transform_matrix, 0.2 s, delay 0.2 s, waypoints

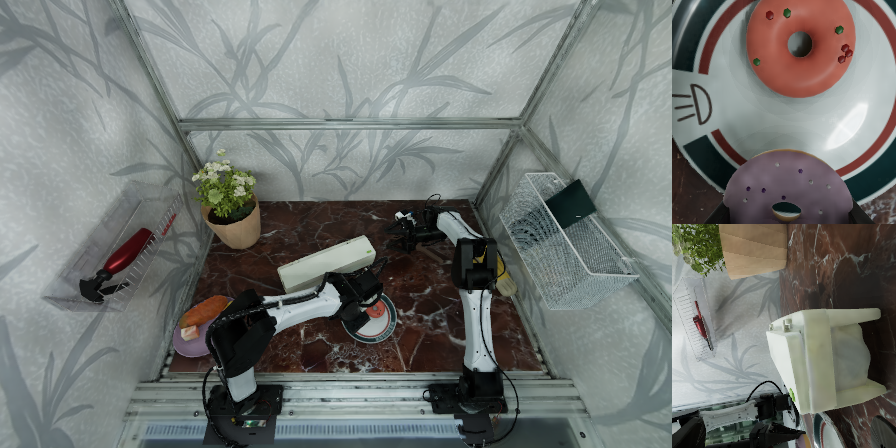R 472 -133 105, -4 98 -20, -1 -20 -98, 92. L 208 2 57, 14 -17 -98, -80 -60 -1, 53. Camera -108 53 898, 63 0 -77, -1 -100 0
right matrix: 0.999 -0.006 -0.035 0.472 0.033 -0.197 0.980 -0.133 -0.013 -0.980 -0.197 0.105; gripper: 0.092
left matrix: 0.582 -0.801 0.140 0.208 -0.783 -0.599 -0.167 0.002 0.218 -0.013 -0.976 0.057; gripper: 0.053

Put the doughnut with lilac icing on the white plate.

right matrix: 0.999 -0.010 -0.037 0.472 0.034 -0.206 0.978 -0.133 -0.017 -0.979 -0.205 0.104; gripper: 0.094
left matrix: 0.567 -0.810 0.147 0.209 -0.785 -0.586 -0.200 -0.009 0.248 -0.002 -0.969 0.062; gripper: 0.047
